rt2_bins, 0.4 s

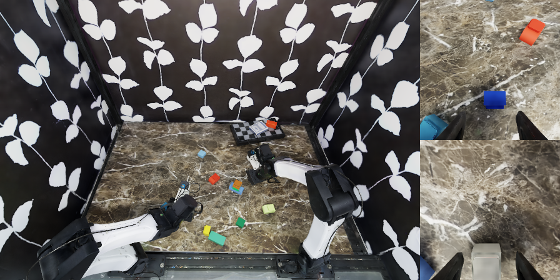R 367 -173 28, 32 13 -94, 37 -93 0, 59. L 222 144 63, 68 -14 -72, -21 -98 -1, 58. Camera -125 52 898, 64 -1 -77, 0 -100 1

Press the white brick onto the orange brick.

0 128 128 128 128 128 128 88 128 128 128 128 128 128 96
